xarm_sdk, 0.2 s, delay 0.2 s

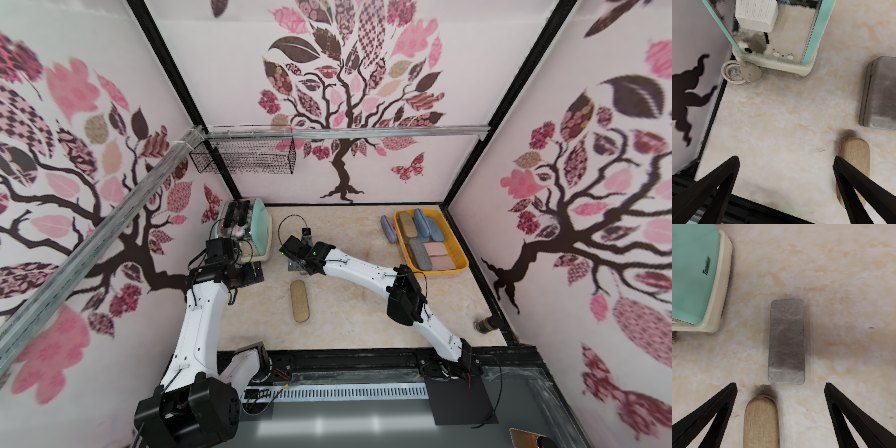R 340 172 117, 55 21 -81, 15 -98 -15, 92. L 246 373 160, 40 13 -91, 30 -95 0, 94. Camera -57 60 801, 64 -1 -77, -2 -100 -1
right.set_servo_cartesian([339.9, 171.9, 117.0, -169.2, -34.7, 2.6])
right.set_gripper_position(830)
left.set_servo_cartesian([246.2, 373.0, 160.4, -179.8, -25.2, 17.4])
left.set_gripper_position(846)

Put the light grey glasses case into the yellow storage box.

right.set_servo_cartesian([351.0, 173.3, 81.1, -171.3, -34.5, 3.6])
right.set_gripper_position(836)
